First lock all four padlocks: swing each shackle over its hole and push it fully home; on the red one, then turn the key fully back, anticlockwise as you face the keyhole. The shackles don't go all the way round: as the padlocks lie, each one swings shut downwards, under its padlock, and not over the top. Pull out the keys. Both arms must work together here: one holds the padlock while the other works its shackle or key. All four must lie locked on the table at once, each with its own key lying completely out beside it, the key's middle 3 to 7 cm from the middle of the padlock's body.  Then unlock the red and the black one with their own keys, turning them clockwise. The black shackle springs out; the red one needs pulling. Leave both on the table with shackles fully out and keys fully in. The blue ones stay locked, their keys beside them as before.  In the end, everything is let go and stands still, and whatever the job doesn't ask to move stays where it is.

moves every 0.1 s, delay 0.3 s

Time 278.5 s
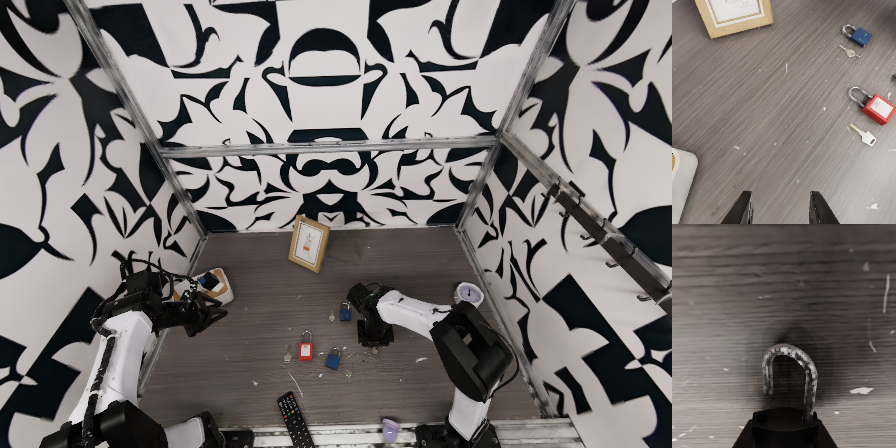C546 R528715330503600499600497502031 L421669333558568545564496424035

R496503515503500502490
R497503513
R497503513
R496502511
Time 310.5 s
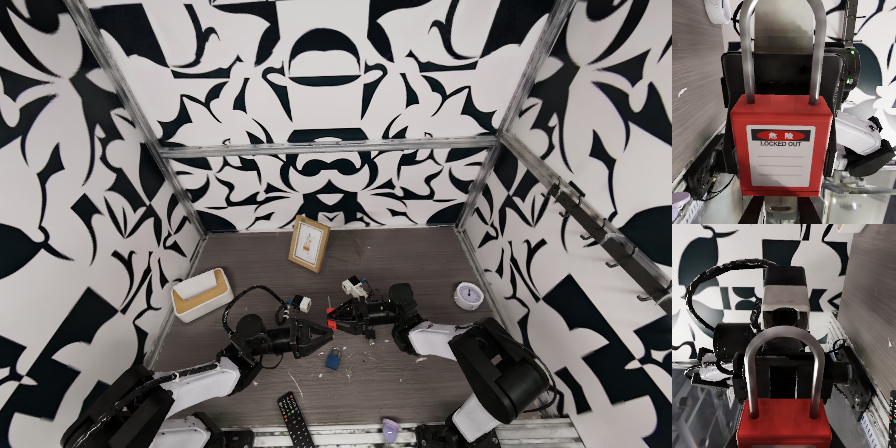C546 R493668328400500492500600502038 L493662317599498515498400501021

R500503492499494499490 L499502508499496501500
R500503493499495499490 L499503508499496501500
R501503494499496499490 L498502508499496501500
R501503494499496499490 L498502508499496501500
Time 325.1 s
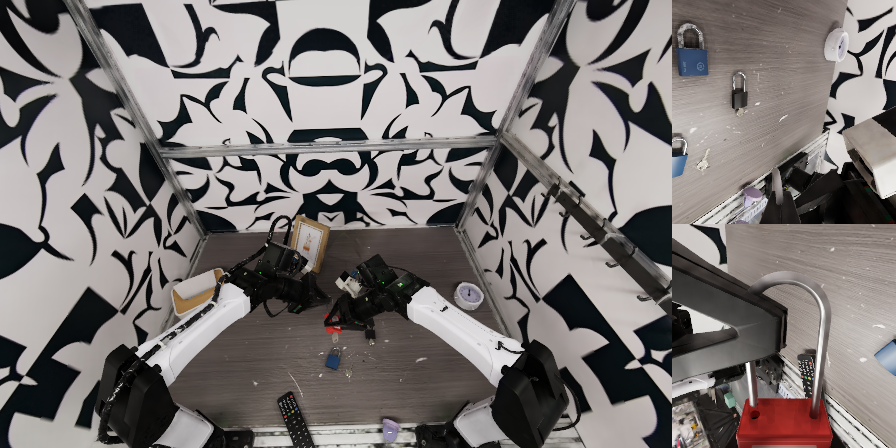C546 R496670325424564491563577513038 L494662341578561515560421511008

R498497514502505502490 L508501484496504499500
R498497514502505502490 L506501485496504500500
R498498512501504501490 L503502488496503500500
R498499509501503501490 L501501491496502500500
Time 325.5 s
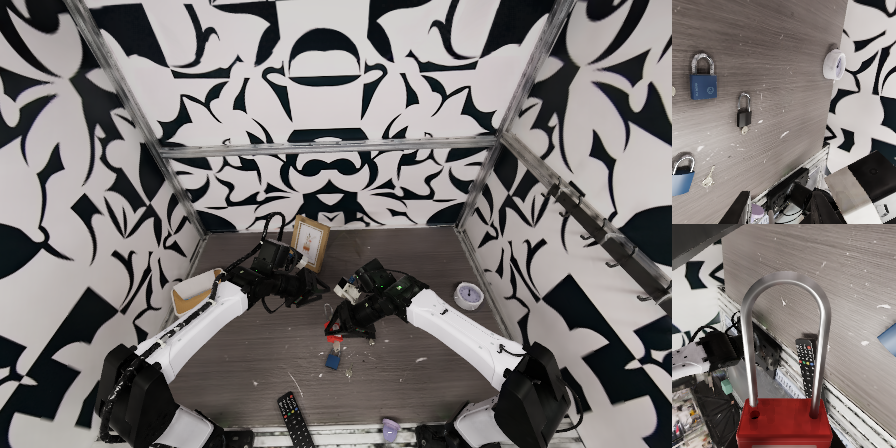C546 R496670321425564486563576514038 L492661345576561521560421510037

R498500506 L495496493497501499500
R499500504 L490491495
R500501503 L480483495501501500500
R500502502 L472474495503502500500
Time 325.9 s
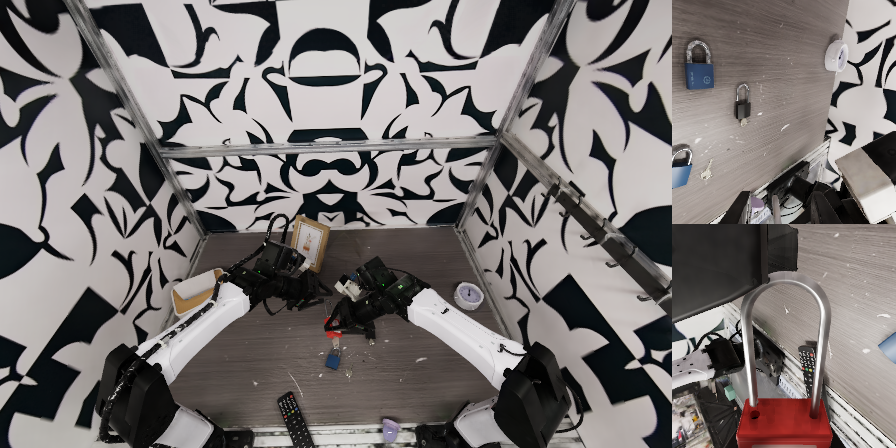C546 R496669323423563489562577513038 L493662343577562517561421511037

R493512502500502492490 L462470495511505503500
R486521502501503485490 L457471493517509506500
R480529503502504478490 L454483491521513509500
R478530503502505476490 L453496490522514511500
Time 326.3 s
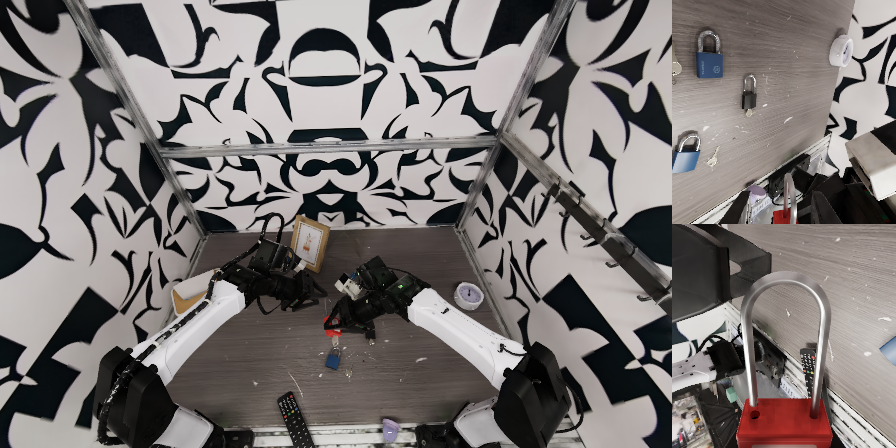C546 R496669324423563490562578512038 L488660342576563515562422513037

R482531504502507474490 L451505491523515513500
R486532505503508473490 L451511492523515514500
R488533504503508472490 L450515492523515515500
R489533504503508471490 L450517492523515515500
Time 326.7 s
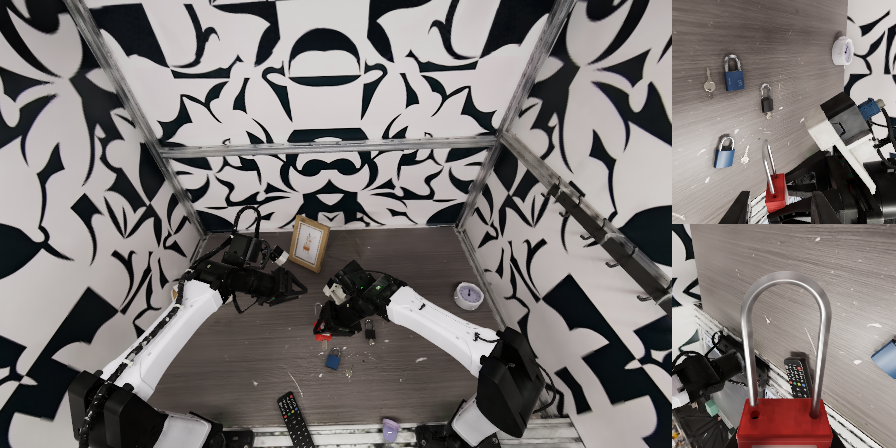C546 R487678324437577492576564512038 L473654340573564522567427490037

R490533504502508471490 L451517492523516515500
R492534503502508471490 L451516493524516515500
R497535501502507470490 L452515493524516516500
R501536500502507469490 L453515493524517516500
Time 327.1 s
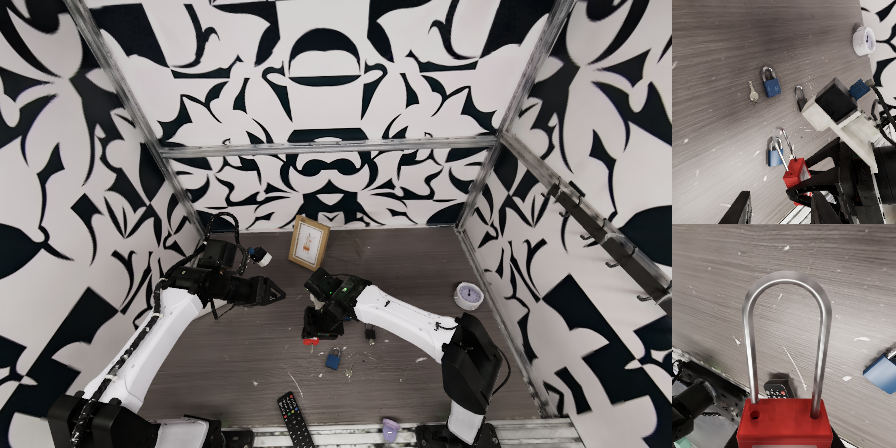C546 R479687325457590497589544510038 L458657338569567527573439468037

R505537499502507469490 L454514493523517516500
R509538498502507469490 L454515493523517516500
R515527497502505475490 L469512493516514512500
R518521496501503481490 L474510492515513510500
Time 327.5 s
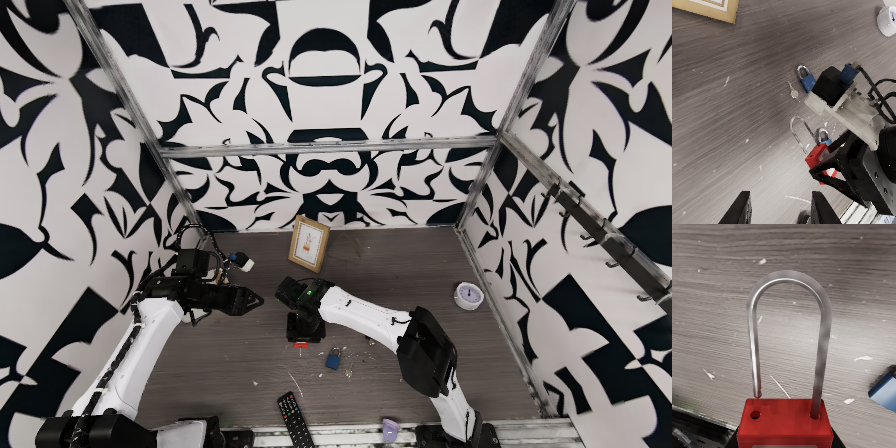C546 R473695326475597499597525506038 L445661337564569534574455450037

R519515497501502486490 L478508492514513509500
R516514498501502489490 L477509492513511508500
R513514498501501490490 L483506493510509506500
R513512498501500491490 L488505493509509504500
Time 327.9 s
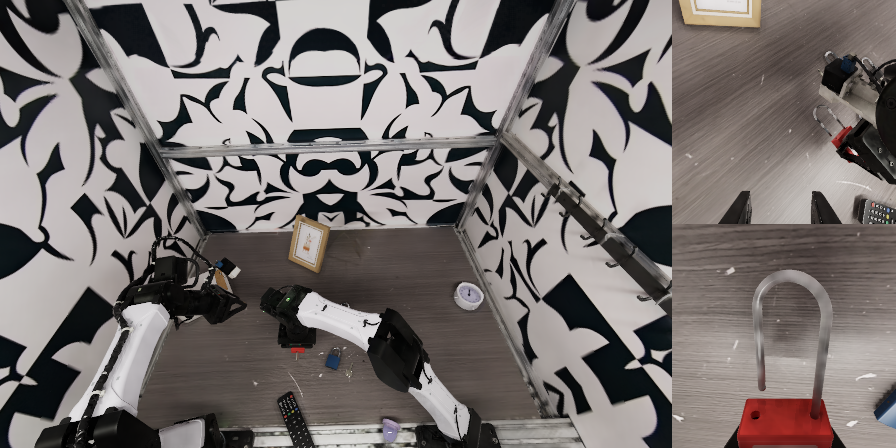C546 R472704326492600501600508502038 L433665336560570540572476435037

R512510497501500491490 L491504493508508503500
R512507497501500492490 L491505493507506502500
R512507496500500492490 L493505493506506502500
R511507496500500492490 L494504494505505501500
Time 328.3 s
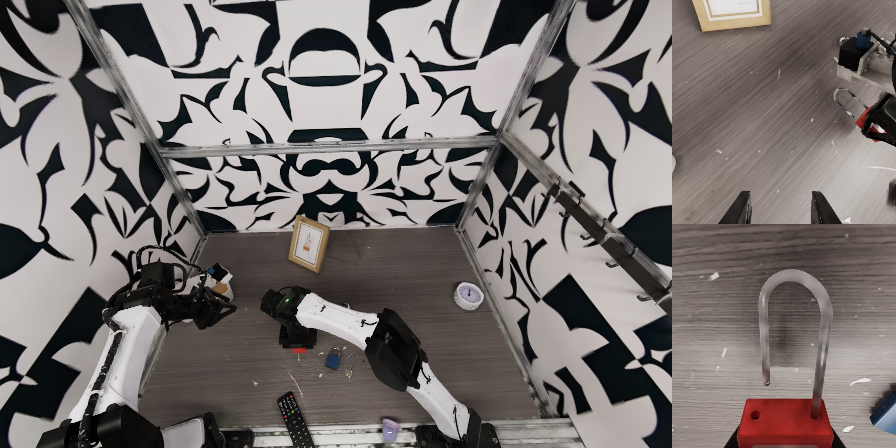C546 R472706326494600502600506501038 L427667335558570543569486429037

R511507496500499492490 L494503494505505501500
R510506496500499493490 L493504494505504501500
R508502497500499495490 L495504494503504501500
R505499499 L498504494502503500500
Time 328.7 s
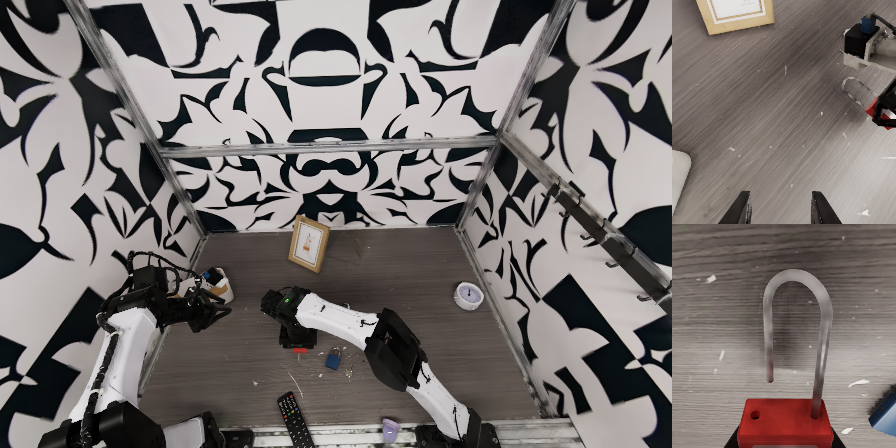C546 R473707326497600502600503501038 L423668335557569545566493426037

R502498500 L501503495501503499500
R500498500 L502503495
L502503495
L502503495
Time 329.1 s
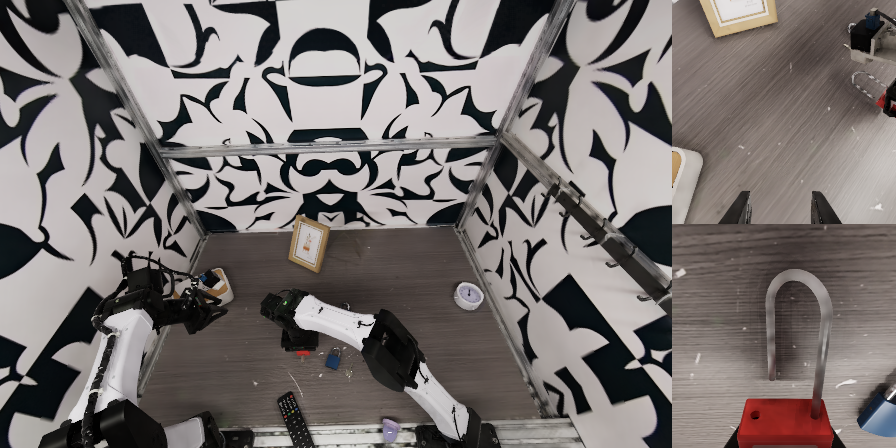C546 R475708326501600502600499501038 L421668334556569546565497424037

L502504495
L502503496
L502501498
hold
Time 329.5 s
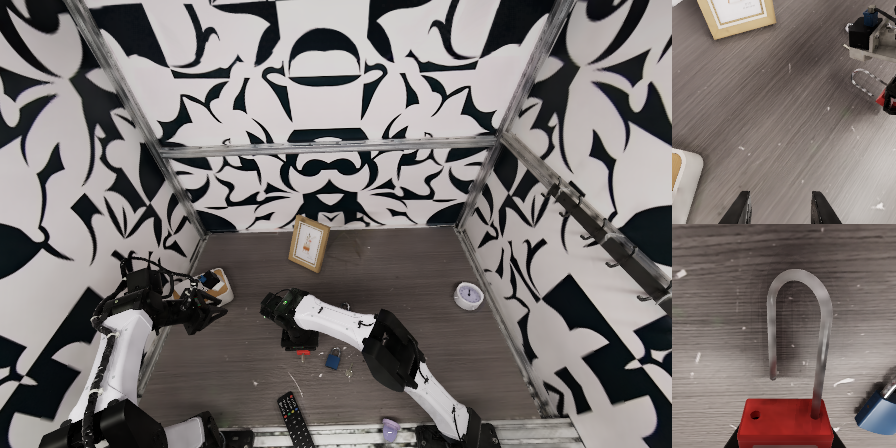C546 R475707326501600502600499501038 L421669334557568545564497423037

hold
hold
R500508500
R500515499
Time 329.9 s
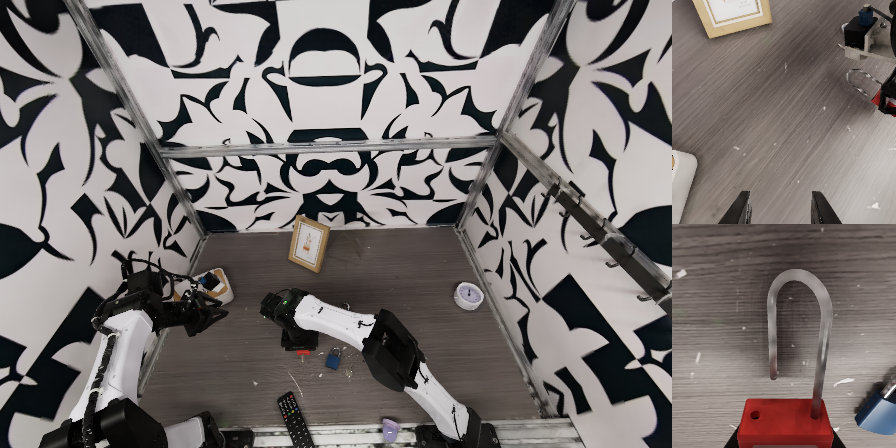C546 R475707326501600502600499501038 L422669333558568545564496423037

R502521499
R505524498
R505521499
R504515501
R504512502
R505510502
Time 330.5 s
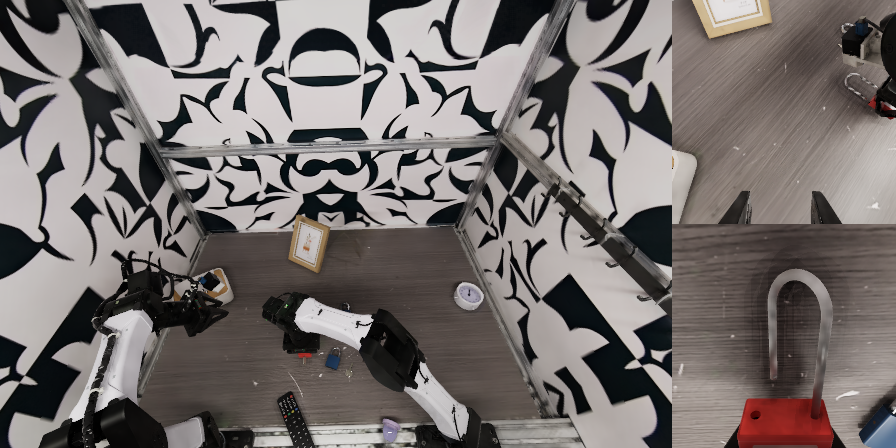C546 R476712325502600502600498502038 L422669333558568545564496423037

R506507501
R505505501
R505503502
R504501502
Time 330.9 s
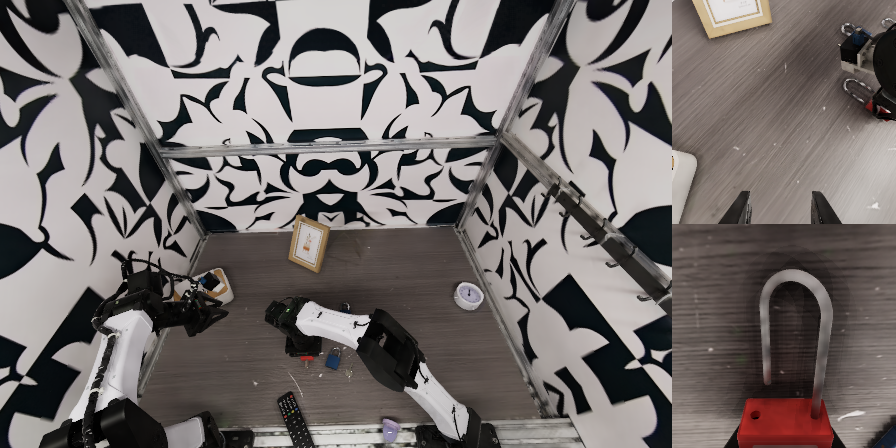C546 R477717324503600501600497502038 L422669333558568545564496423037

R504500502
R504500502
R504500502
R504500502
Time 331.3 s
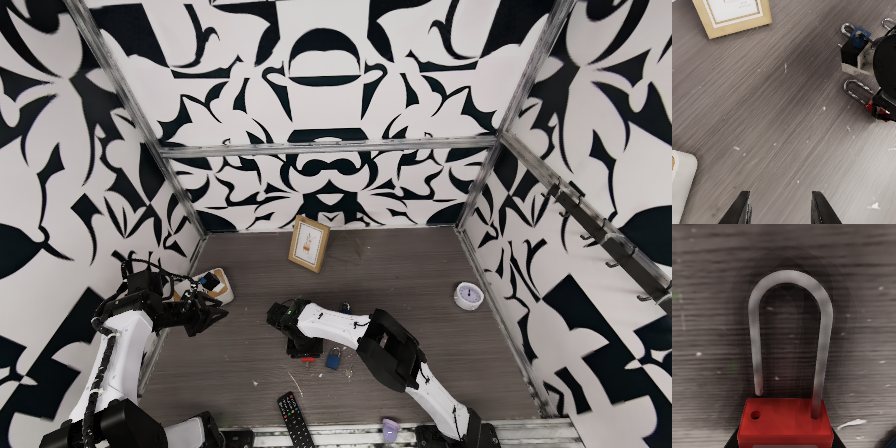C546 R478718324502600502600498502038 L422669333558568545564496423037

R504500502
R504500502
R504500502
R504500502
R503500501
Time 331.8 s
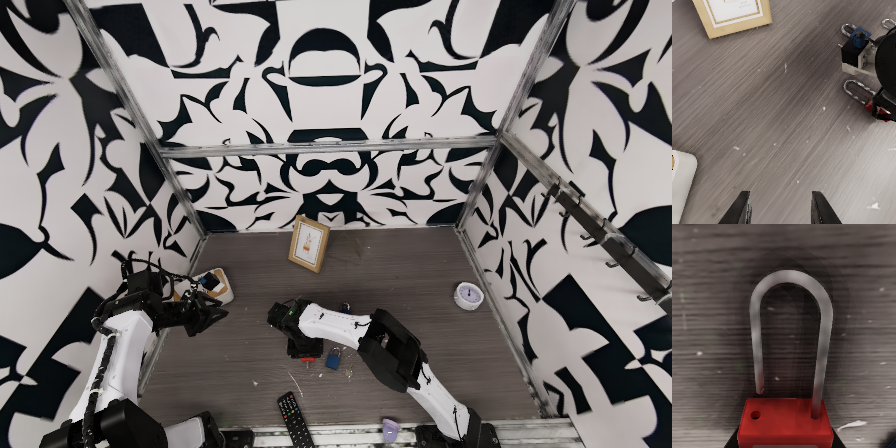C546 R478718324501600502600499502038 L422669333558568545564496423037

R503500501
R502500500
R502500500
hold
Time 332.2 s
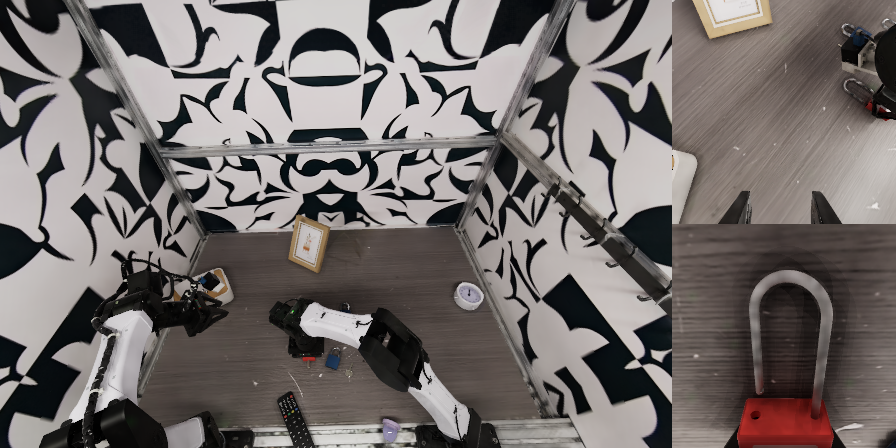C546 R478718325500600502600500503038 L422669333558568545564496423037

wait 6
R501500500500501499514
R501499500500501499505
R501499500500501499515
R499500499500500501506
R497500499500500501506
R494500499
R495500499
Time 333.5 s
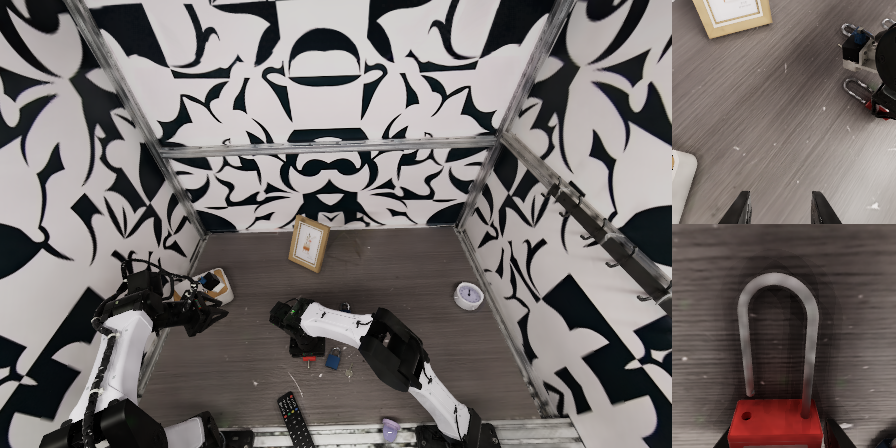C546 R480718325503600503600497502050 L422669333558568545564496423037

R495500499
R495500499
R495500500
R496497500
R497493500
R497487500
R496481500
R496472501
R497465500
R502456500502497502500
R507450500504494501500
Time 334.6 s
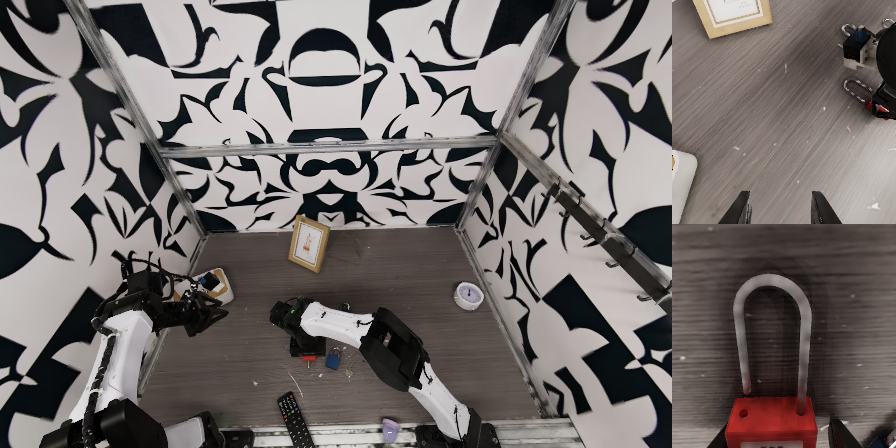C546 R479716325502600503600497502053 L422669333558568545564496423037

R522448504510488502500
R534449509515483502500
R543457511517480502500
R542465516518480502500
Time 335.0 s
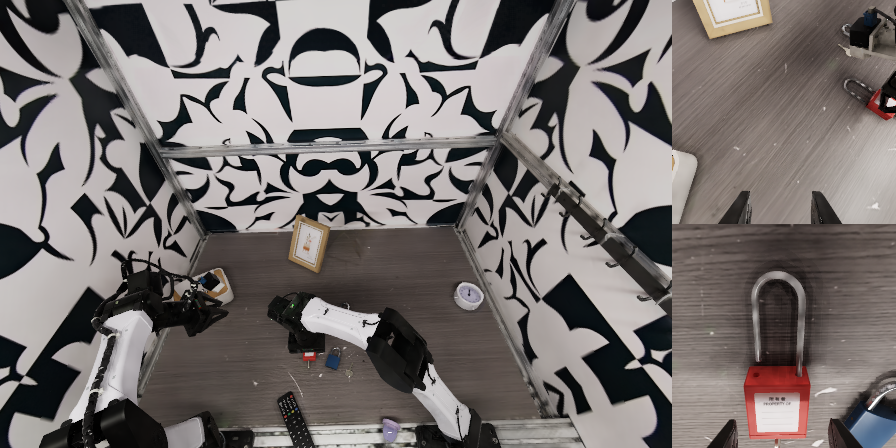C546 R480708325501600504600499503053 L422669333558568545564496423037

R530476519516483502500
R527479519516482503500
R527478518516481504500
R525479516515483504500
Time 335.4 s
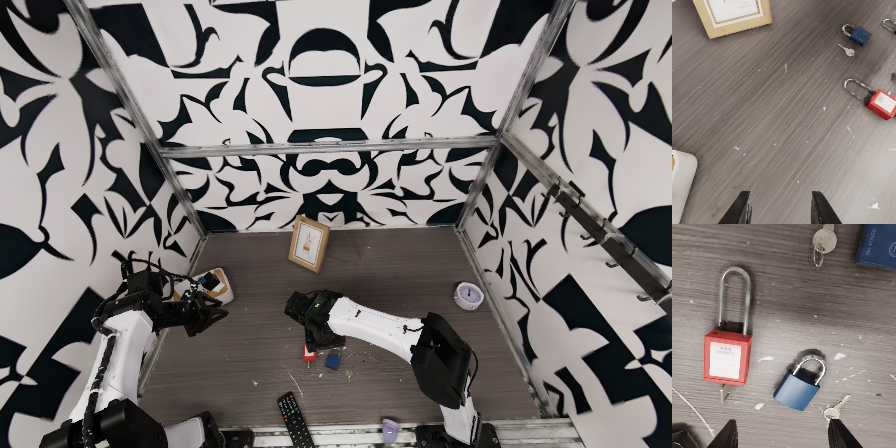C546 R495695326497598518598499521053 L422669333558568545564496423037

R526473518516483506500
R525472519517481507500
R523477516515483505500
R523475516515482506500
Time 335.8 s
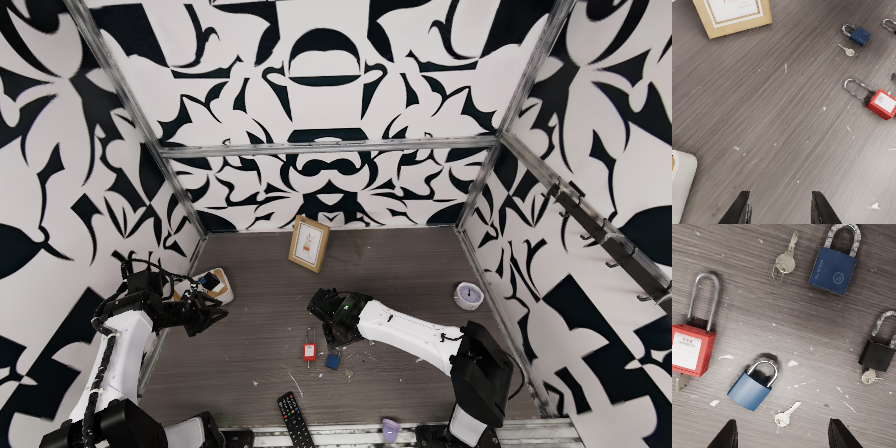C546 R503691329491596527594499533053 L422669333558568545564496423037

R522475517516481508500
R521479514513483507500
R521476513514481508500
R519473514515479510500
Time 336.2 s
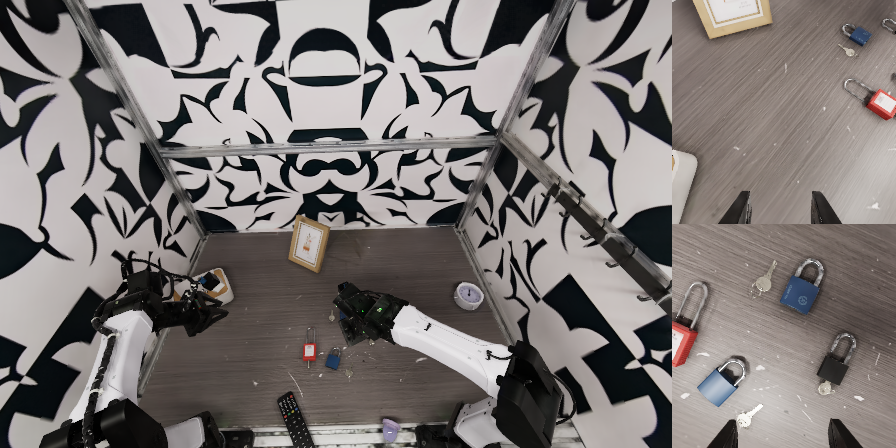C546 R514685332482591537589499545053 L422669333558568545564496423037

R517478511513480509500
R515476511513480509500
R509477509512480509500
R510479509511481509500
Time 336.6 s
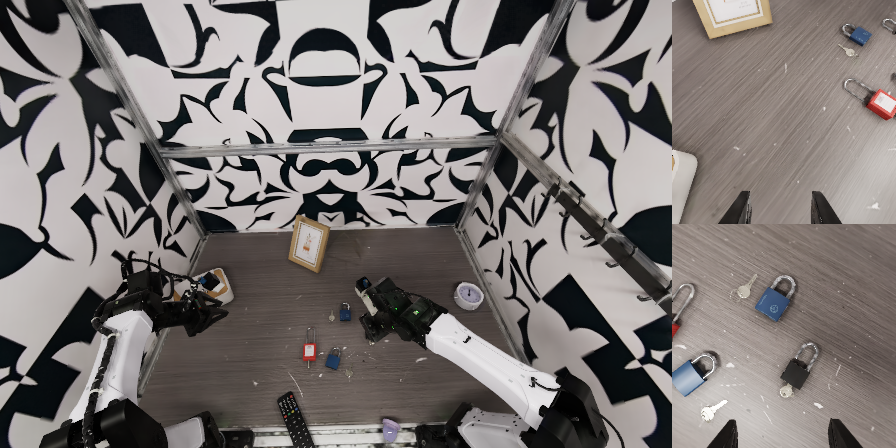C546 R527679336471585544583500556053 L422669333558568545564496423037

R507481507510482508500
R499484504509485507500
R497486503508486506500
R497487503507488506500
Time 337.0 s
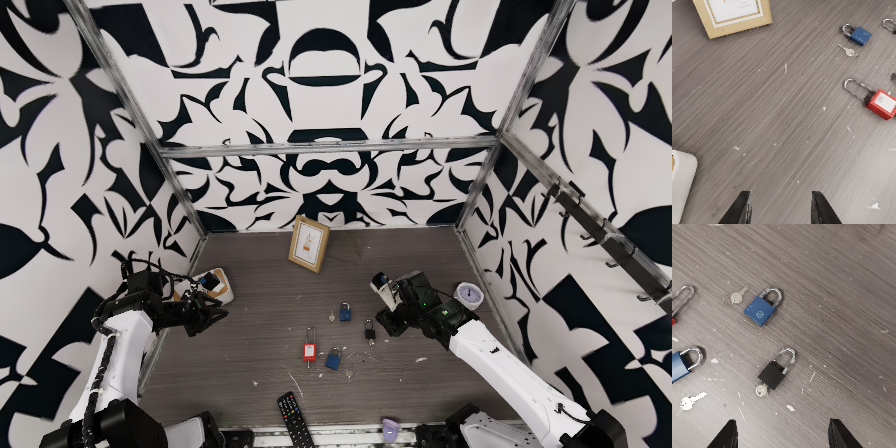C546 R533675338461580546577500564053 L422669333558568545564496423037

R500486505507490506500
R500486504507490506500
R500485503507490506500
R500486503507491505500
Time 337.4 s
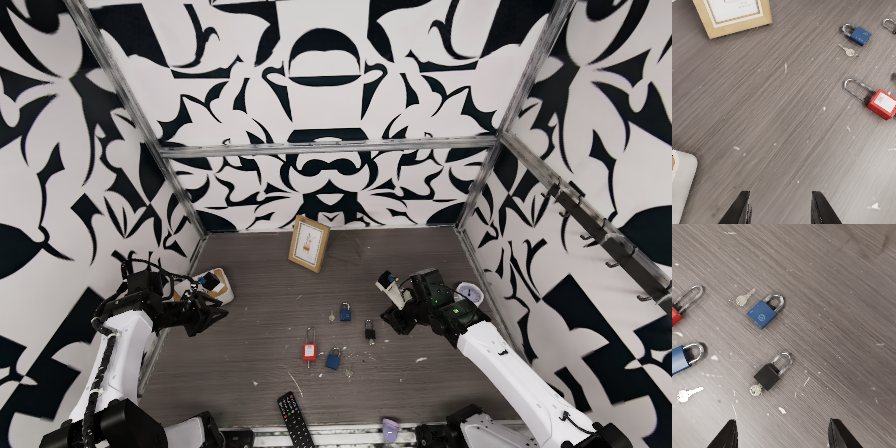C546 R536674339454576545571501571053 L422669333558568545564496423037

R500486502506491505500
R498488501506492504500
R496489501505493504500
R494490500504494503500
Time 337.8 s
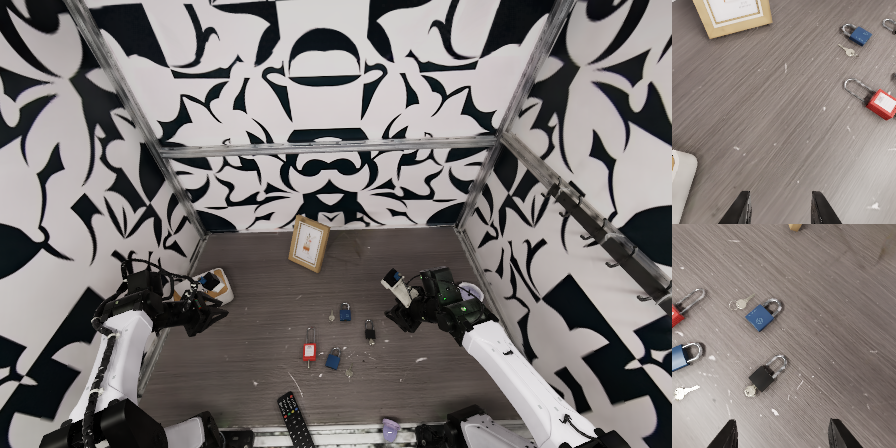C546 R538672340450574546568501573053 L422669333558568545564496423037

R494491500503495503500
R495491500503496503500
R495491501503496503500
R496492501503497502500
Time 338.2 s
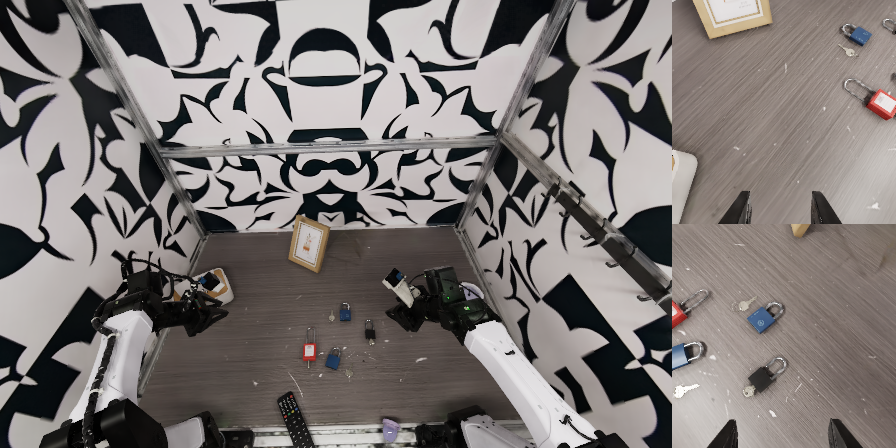C546 R538671340448572545566501575053 L422669333558568545564496423037

R497493502503498502500
R498493502
R499494503
R500496503
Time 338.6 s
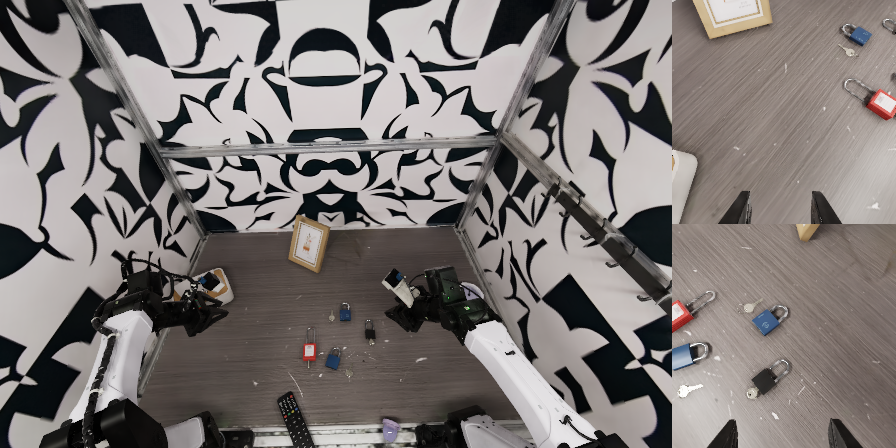C546 R537671340445571544563501577053 L422669333558568545564496423037

R500496503
R500497503
R500497502
R500498502
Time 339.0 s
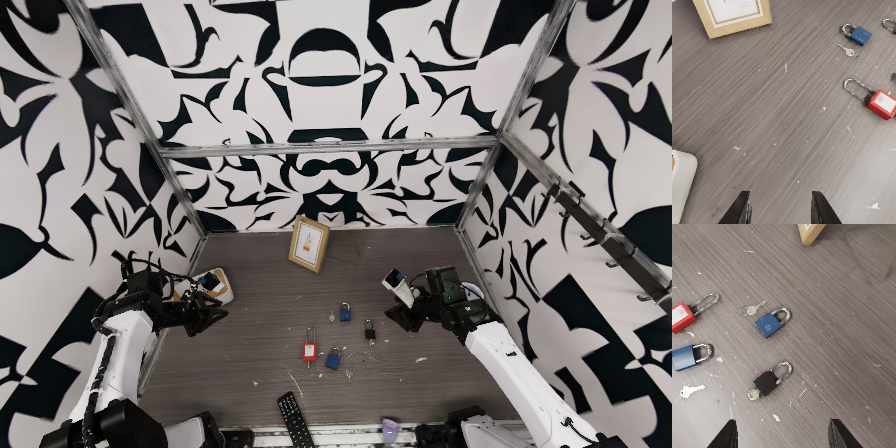C546 R537670340444570544563501578053 L422669333558568545564496423037

R500498501
hold
hold
hold
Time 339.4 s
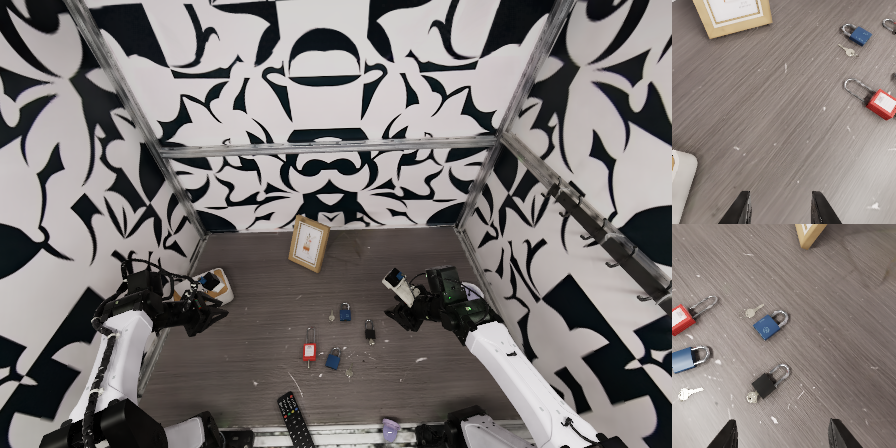C546 R537669340444569545563500578053 L422669333558568545564496423037

hold
hold
hold
hold
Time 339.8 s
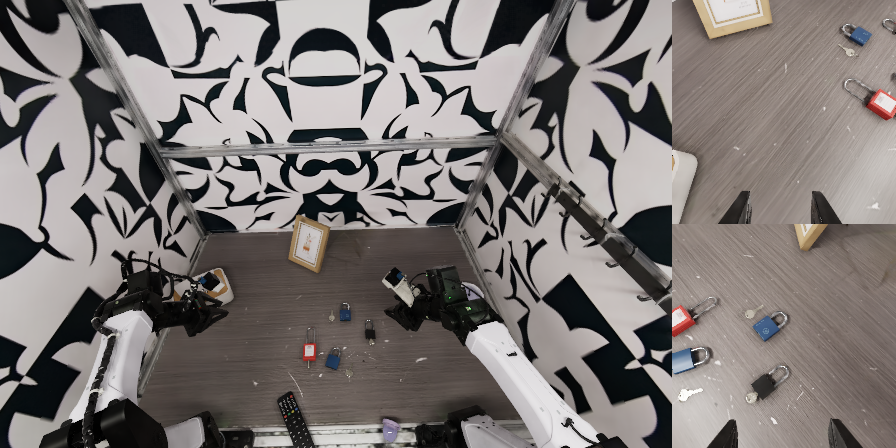C546 R537669341444569545563500578053 L422669333558568545564496423037

hold
hold
hold
hold
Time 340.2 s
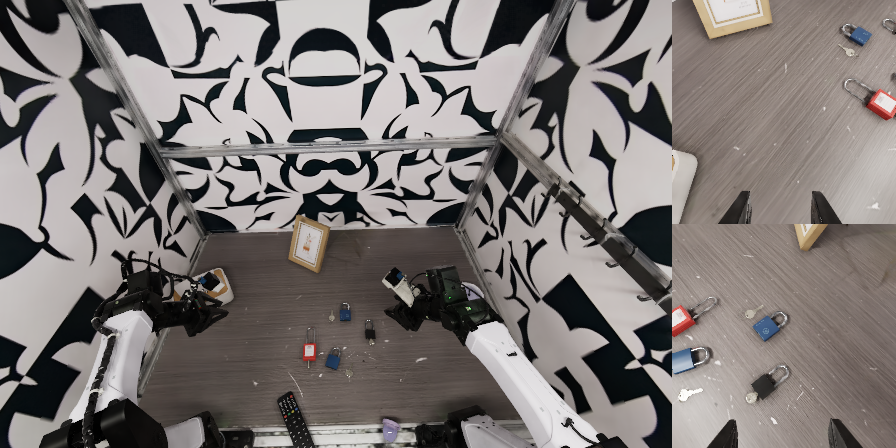C546 R537669341444569545563500578053 L422669333558568545564496423037

hold
hold
hold
hold
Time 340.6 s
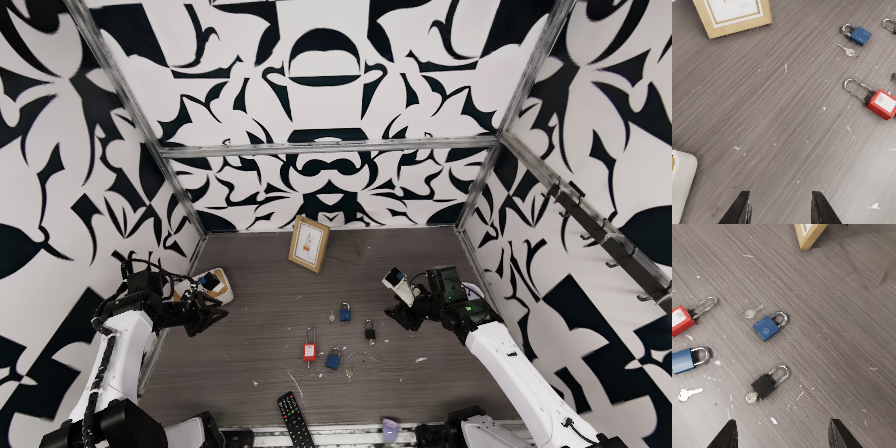C546 R537669341444569545563500578053 L422669333558568545564496423037

done
